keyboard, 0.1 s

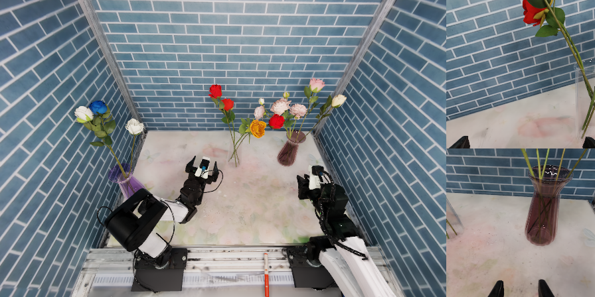R 348 667 412, -11 30 95, 99 -1 12, 28. L -74 670 495, 16 -5 99, 96 24 -14, 92. Camera 876, 1 76 65, 100 -1 0

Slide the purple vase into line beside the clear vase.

L> a8 f1 s4 q2 l1
